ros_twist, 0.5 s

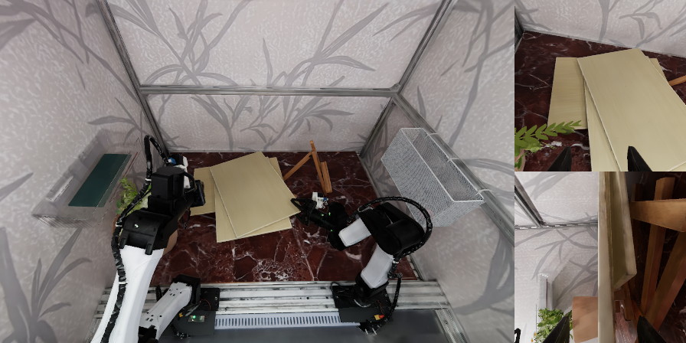R 328 -89 103, 61 78 -14, -10 -10 -99, 50. L 245 266 350, 83 -8 -56, 4 -98 20, 40. Camera -144 94 876, 65 -3 -76, -2 -100 2

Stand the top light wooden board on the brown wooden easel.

right_twist: {linear: {x: 0.000, y: -0.001, z: 0.000}, angular: {x: 0.00, y: 0.00, z: 0.00}}
right_gripper: {position: 0.050}
left_twist: {linear: {x: 0.000, y: 0.000, z: 0.000}, angular: {x: 0.00, y: 0.00, z: 0.00}}
left_gripper: {position: 0.040}
